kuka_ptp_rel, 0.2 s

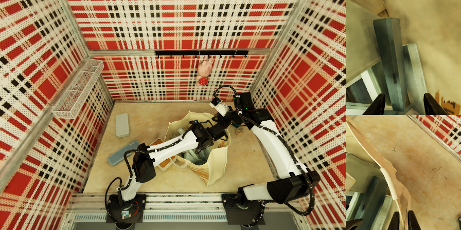R joints 13 81 88 -57 -20 -30, 346 -167 293, 51 47 -72, 74 -67 8, 9. L joints -65 120 120 -70 -20 -76, 259 -98 186, 44 -13 -89, 20 -95 24, 45. Camera -118 57 886, 63 0 -77, 0 -100 -1

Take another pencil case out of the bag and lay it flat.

R: GRIP(0.0)
L: PTP_REL {A1 -0.05, A2 0.93, A3 0.39, A4 0.23, A5 0.16, A6 -0.52}
L: GRIP(43.3)
